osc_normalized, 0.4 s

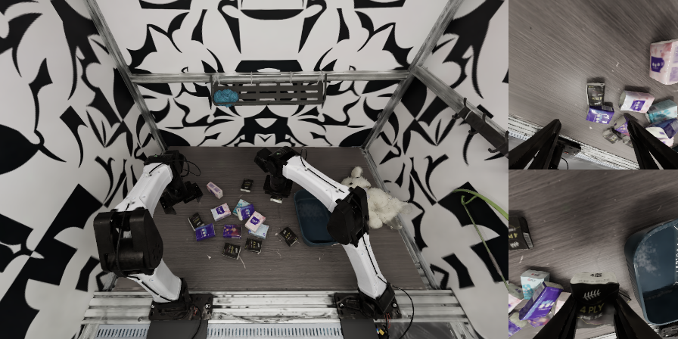R 370 -32 112, 12 -9 -99, -28 -96 5, 37. L 315 329 123, 0 0 -100, 55 -83 0, 87. Camera -54 65 801, 63 0 -78, 0 -100 0

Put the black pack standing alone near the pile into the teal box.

[-0.027, -0.370, -0.005, -0.020, 0.010, 0.144, 0.32, 0.000, 0.000, 0.000, 0.000, 0.000, 0.000, -1.00]
